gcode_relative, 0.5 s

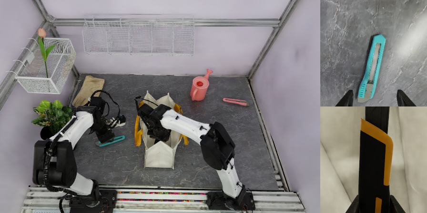R 273 14 76, 9 -2 -100, -27 -96 -1, 35. L 274 267 78, 6 -13 -99, -86 -50 1, 55. Camera -106 6 921, 55 1 -83, 2 -100 0

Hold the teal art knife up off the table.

T1 G91 G1 X-2.1 Y-3.0 Z-15.9 A-0.4 B-0.7 C0.4 S0.0
T2 G91 G1 X0.4 Y-0.5 Z0.2 A0.0 B0.0 C0.0 S55.1
